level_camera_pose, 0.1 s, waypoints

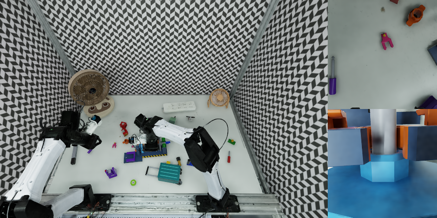R -86 797 395, -15 98 10, -9 -12 99, 72. L -348 685 363, 17 91 39, 91 1 -42, 40. Camera 871, -1 77 64, 100 1 0
R478699349485598510491488599072 L413671341517591539591501458040

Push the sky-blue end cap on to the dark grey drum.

R478699349485598510491488599092 L415671344517594531591497459035
